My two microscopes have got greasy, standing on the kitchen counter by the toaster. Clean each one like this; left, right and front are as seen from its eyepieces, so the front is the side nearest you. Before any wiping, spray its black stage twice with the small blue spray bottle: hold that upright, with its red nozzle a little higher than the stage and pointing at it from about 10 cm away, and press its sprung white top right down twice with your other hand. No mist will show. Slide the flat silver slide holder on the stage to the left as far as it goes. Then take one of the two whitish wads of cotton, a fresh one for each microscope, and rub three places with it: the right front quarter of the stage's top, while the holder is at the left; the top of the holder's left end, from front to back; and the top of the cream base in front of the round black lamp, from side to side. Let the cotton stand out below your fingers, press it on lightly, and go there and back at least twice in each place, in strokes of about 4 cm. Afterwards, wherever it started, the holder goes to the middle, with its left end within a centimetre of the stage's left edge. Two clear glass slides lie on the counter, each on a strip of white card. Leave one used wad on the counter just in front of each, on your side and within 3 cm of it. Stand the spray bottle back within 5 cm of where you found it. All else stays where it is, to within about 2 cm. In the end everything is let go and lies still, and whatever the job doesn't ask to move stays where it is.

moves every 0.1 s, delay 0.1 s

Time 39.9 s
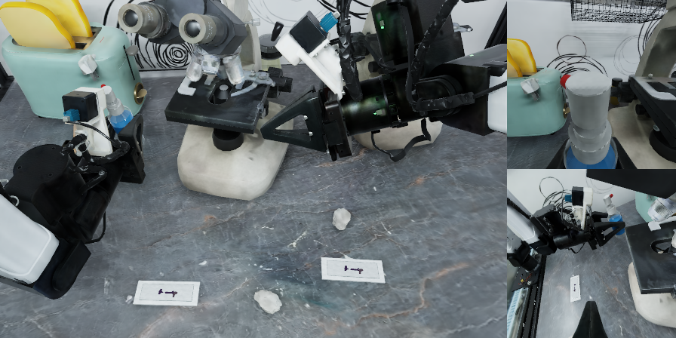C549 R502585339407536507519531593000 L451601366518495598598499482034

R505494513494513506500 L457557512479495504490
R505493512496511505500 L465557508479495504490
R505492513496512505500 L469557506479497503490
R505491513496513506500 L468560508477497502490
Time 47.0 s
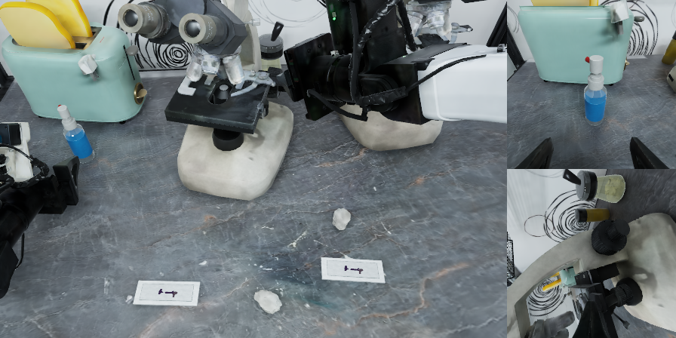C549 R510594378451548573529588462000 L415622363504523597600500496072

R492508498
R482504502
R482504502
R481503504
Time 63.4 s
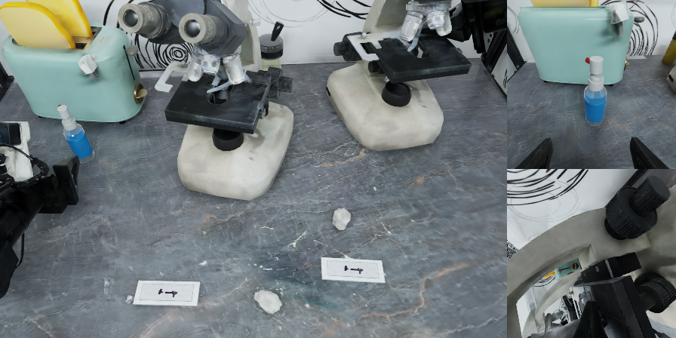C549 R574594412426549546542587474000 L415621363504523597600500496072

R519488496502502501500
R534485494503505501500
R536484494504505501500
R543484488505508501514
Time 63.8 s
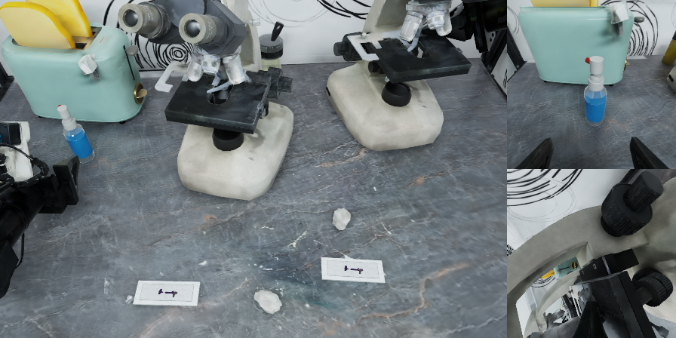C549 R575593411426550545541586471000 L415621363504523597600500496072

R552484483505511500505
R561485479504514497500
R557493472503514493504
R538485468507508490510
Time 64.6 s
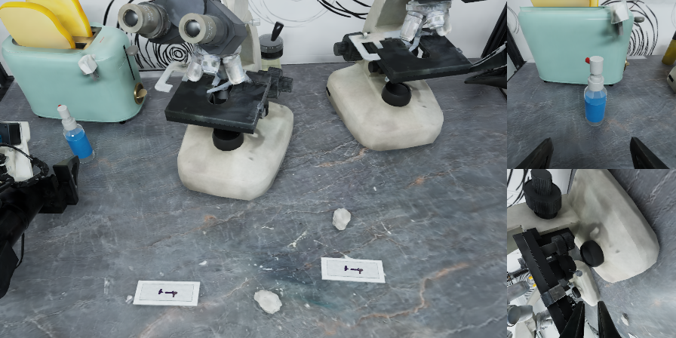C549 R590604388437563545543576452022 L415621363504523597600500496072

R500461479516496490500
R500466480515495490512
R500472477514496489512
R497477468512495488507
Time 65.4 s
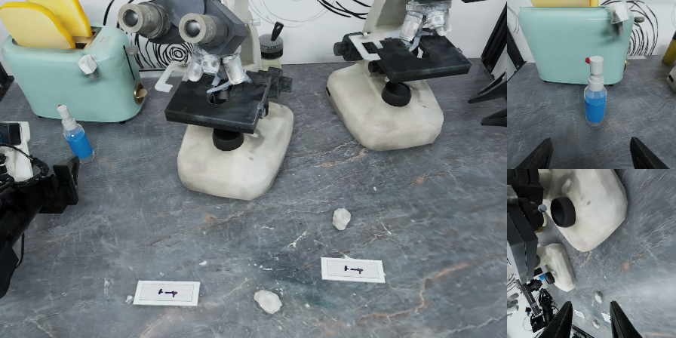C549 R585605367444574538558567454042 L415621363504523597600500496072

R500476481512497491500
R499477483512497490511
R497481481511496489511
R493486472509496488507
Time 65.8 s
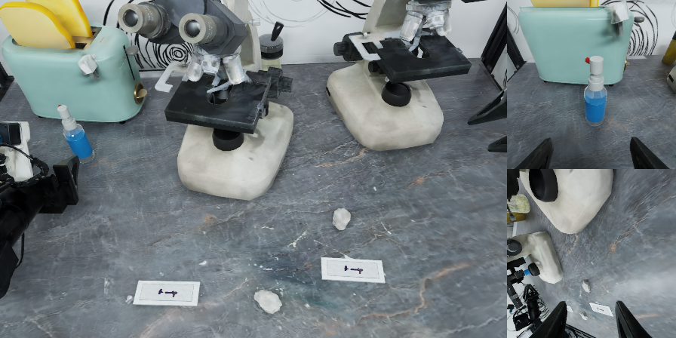C549 R583606356449579534565561454053 L415621363504523597600500496072

R497481484511497490500
R493484489511496489508
R487490492509496488508
R480496488507495486505
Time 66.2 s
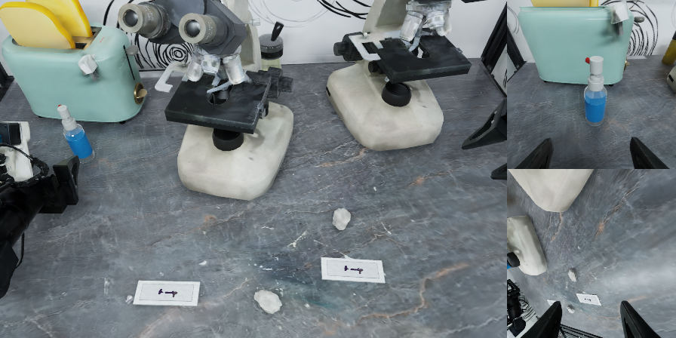C549 R578609345456585528573553456062 L415621363504523597600500496072

R476497497508497485500
R475497508509498485500
R473500516508500485500
R485494521510503490500
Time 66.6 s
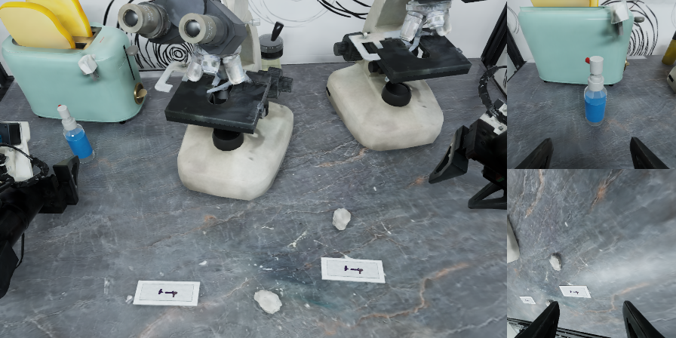C549 R565616336469594516587535464064 L415621363504523597600500496072

R485494524510504491500
R481497526509504491500
R471503527507502490500
R477499526508502494500
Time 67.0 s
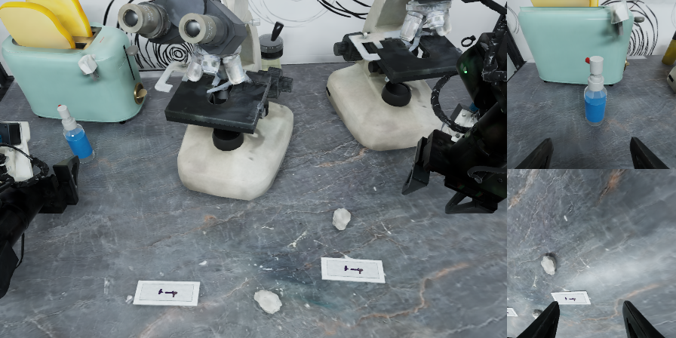C549 R557620336482598512592521468064 L415621363504523597600500496072

R478498529508504495500
R474495532509504495500
R467497534508502494500
R471494532509502497500
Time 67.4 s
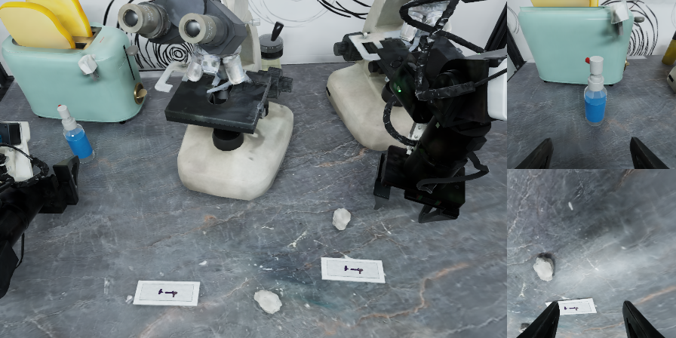C549 R551626336492599508595510470064 L415621363504523597600500496072

R476492531509504498500
R479491529509504499500
R478491528509504500500
R480491525508503501500
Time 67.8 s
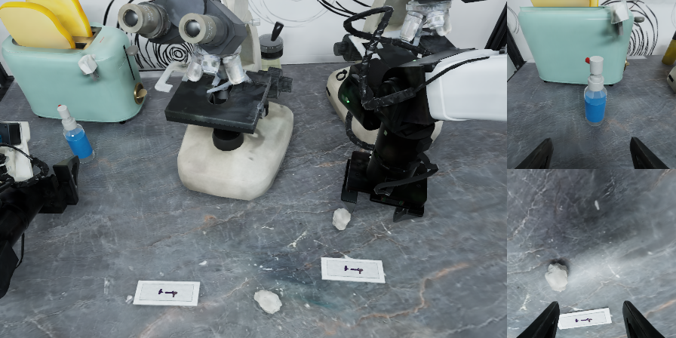C549 R543629339502600507596500473064 L415621363504523597600500496072

R483490524508504502500
R485488524508504503500
R485488523507503503500
R486488522507503504500
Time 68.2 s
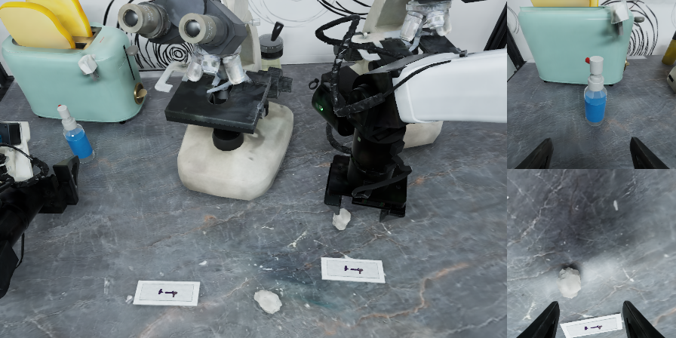C549 R539632340507600507596495474064 L415621363504523597600500496072

R486488522506503504500
R486488520506503504500
R488487520507503505500
R490486519507503506500
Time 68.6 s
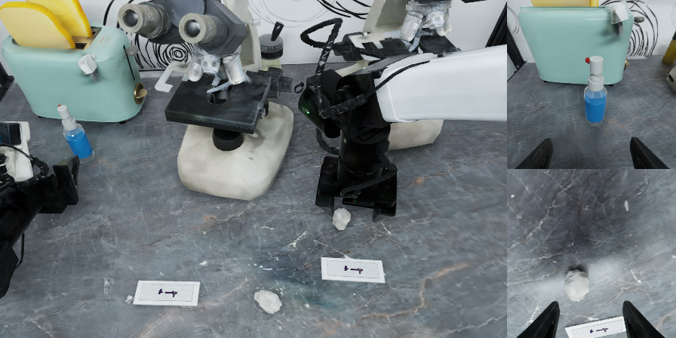C549 R537633340510599506596492474064 L415621363504523597600500496072

R492485519507504506500
R493485520507504507500
R492485520507503507500
R492486520507503507500
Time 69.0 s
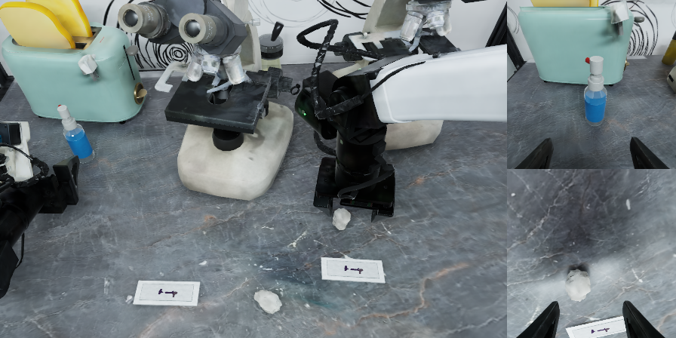C549 R537633340510599507596492474064 L415621363504523597600500496072

R492487517506503507500
R495491511504502505500
R497494507503502504500
R497495504502501503500
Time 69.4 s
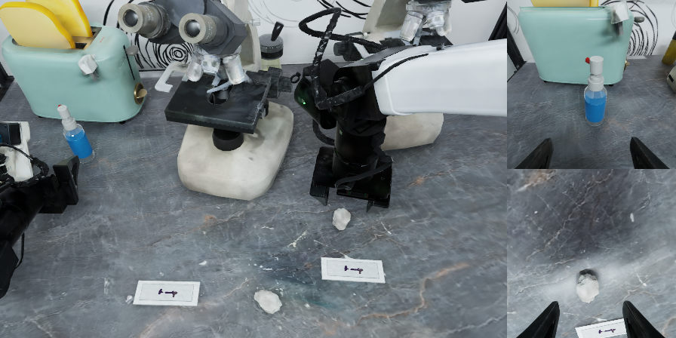C549 R535631344508599510596496472064 L415621363504523597600500496072

R497496502502500503500
R498496502
R499496501
R500497500
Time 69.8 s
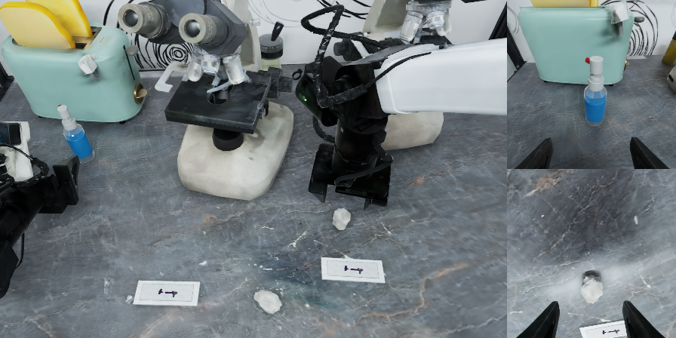C549 R534630345505599512596499471064 L415621363504523597600500496072

hold
R501501498
R501501498
R501501498
R501501498
R501501498
R501501498
R501502498
R501502498
hold
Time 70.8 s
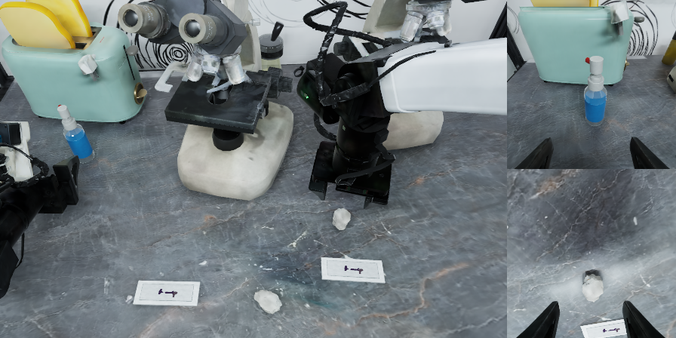C549 R534629345504599512596499471064 L415621363504523597600500496072

hold
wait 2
R501510501
R501521501500501499500
R500526501
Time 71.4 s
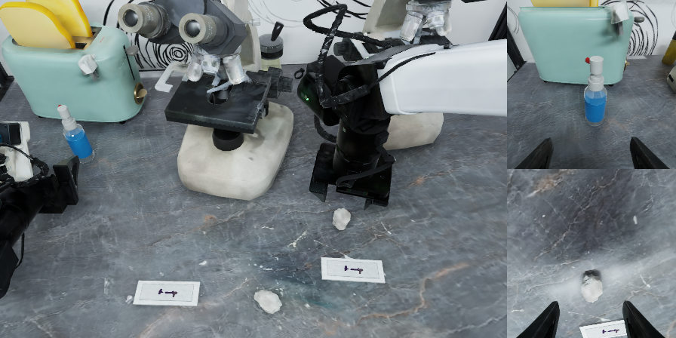C549 R535631344505599512596499472064 L415621363504523597600500496072

R500527503
R500526504
R500527503
R500521502
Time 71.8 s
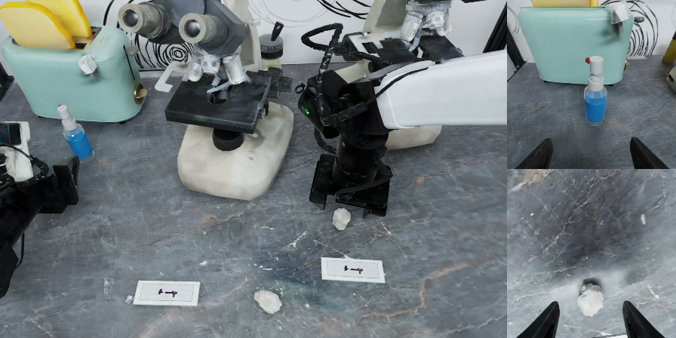C549 R535636344504599513596500472064 L415621363504523597600500496072

R500516502
R500511502
R501510501
R502511500498501498494
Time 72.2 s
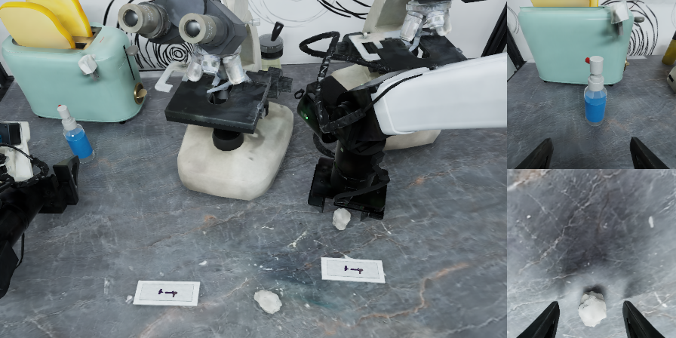C549 R534638345504599514596500472064 L415621363504523597600500496072

R502509500498501499494
R501505500499501499488
R501502501500501500488
R501501500499501499488
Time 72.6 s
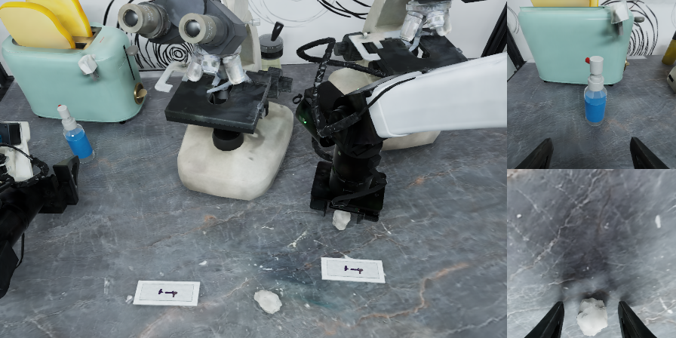C549 R534640345504599513596500471049 L415621363504523597600500496072

R502501499499500499488
R502501498499500499488
R501501498499500499488
R502501498499500499488
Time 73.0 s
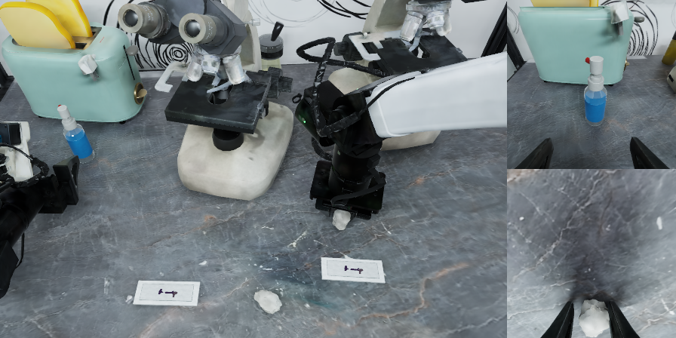C549 R534640345504599513596500471034 L415621363504523597600500496072

R501501498499500499488
R501501499499500499488
R501501498499500499488
R502501498499500499488
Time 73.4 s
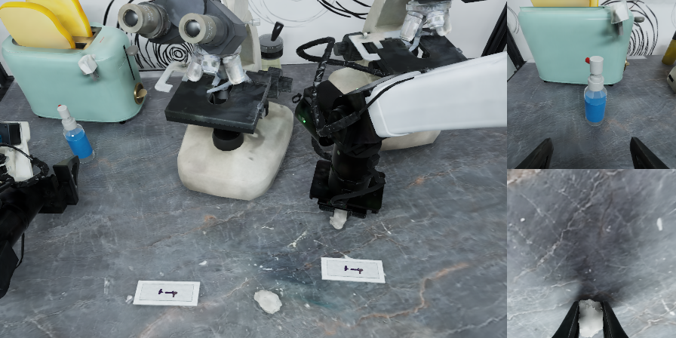C549 R534640345504599513596500471023 L415621363504523597600500496072

R502501498499500499488
R501501498499500499494
R501501498499500499494
R502487498499500499494
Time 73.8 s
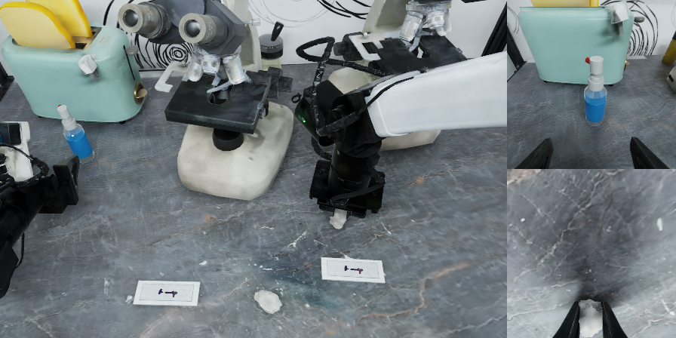C549 R534640345504599513596500471023 L415621363504523597600500496072

R502473499499500499504
R501460500
R496449505503500502500
R496457505505499503500
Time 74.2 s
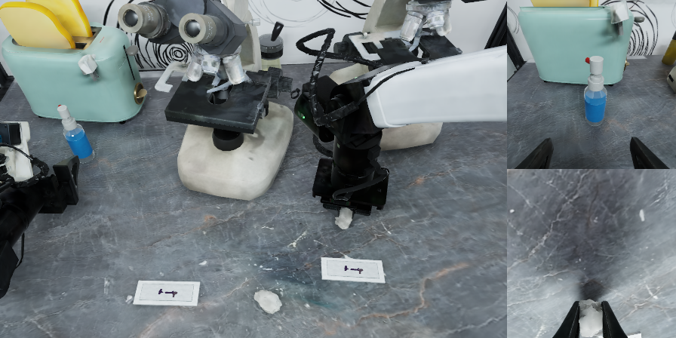C549 R536636344508599508595494471023 L415621363504523597600500496072

R497467504505499504500
R497477503505499504500
R495482505505500504500
R494482508506500505500
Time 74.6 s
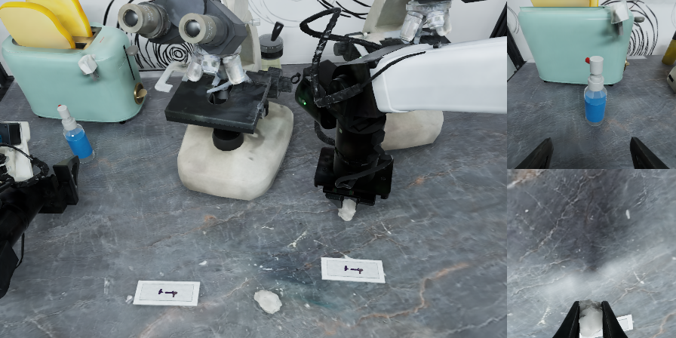C549 R536631343509599507595493471023 L415621363504523597600500496072

R493482509507500505500
R493483509506499505500
R494487508505499504500
R496494505503500503500
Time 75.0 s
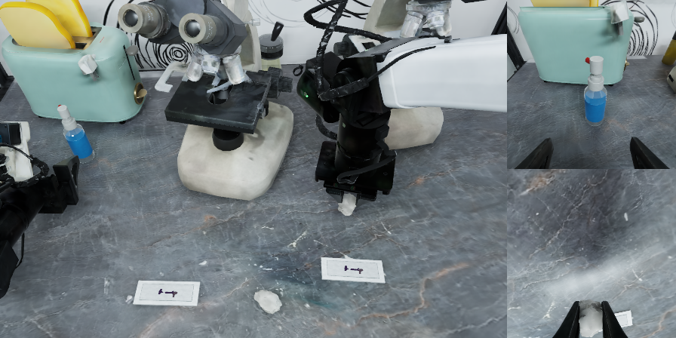C549 R535627344506599511596497471023 L415621363504523597600500496072

R498500501
R499502500
R499502500
R499502499
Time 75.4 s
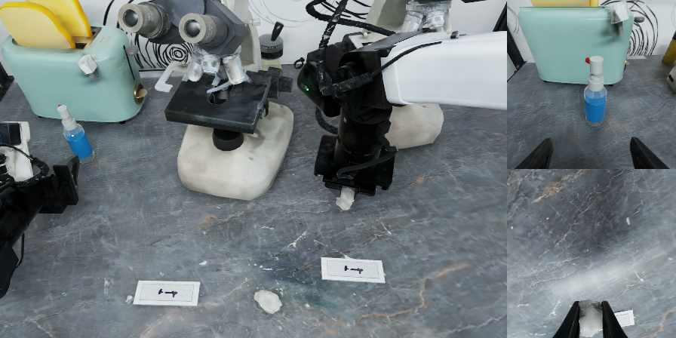C549 R535626345505599512596499470023 L415622363504523597600500496072

R500502499
R500502498
R501502498
R501502498
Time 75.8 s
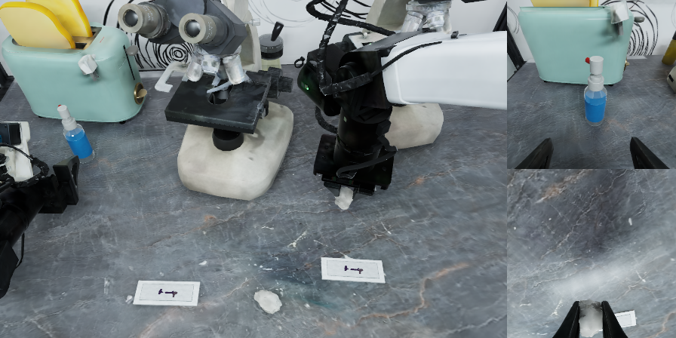C549 R534626345505599512596499470023 L415622363504523597600500496072

R501501498
hold
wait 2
R511493506508500500500
R522485512516500501500
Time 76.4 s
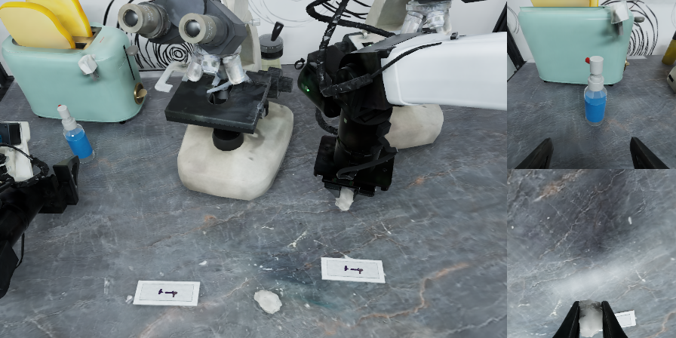C549 R535627345505599512596499470023 L415622363504523597600500496072

R531477519523500502500
R532471528529500502500
R531471532531499501500
R530473533531499501500
